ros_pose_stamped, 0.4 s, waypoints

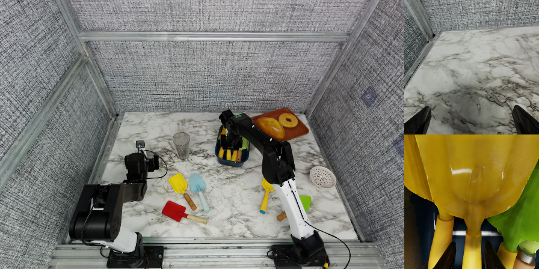R 475 -80 26, 13 5 -99, -4 -100 -6, 32. L 394 325 95, 90 14 -42, 11 -99 -11, 91. Camera -124 66 883, 63 -1 -78, -1 -100 1
right_pose: {position: {x: 0.4752, y: -0.0801, z: 0.0261}, orientation: {x: -0.997, y: 0.021, z: -0.066, w: 0.027}}
right_gripper: {position: 0.0317}
left_pose: {position: {x: 0.3944, y: 0.3251, z: 0.0951}, orientation: {x: -0.841, y: -0.015, z: -0.535, w: 0.075}}
left_gripper: {position: 0.0914}

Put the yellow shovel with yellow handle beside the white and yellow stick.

right_pose: {position: {x: 0.4743, y: -0.0802, z: 0.0159}, orientation: {x: -0.997, y: 0.023, z: -0.061, w: 0.030}}
right_gripper: {position: 0.0313}
left_pose: {position: {x: 0.3944, y: 0.3253, z: 0.0952}, orientation: {x: -0.841, y: -0.015, z: -0.535, w: 0.076}}
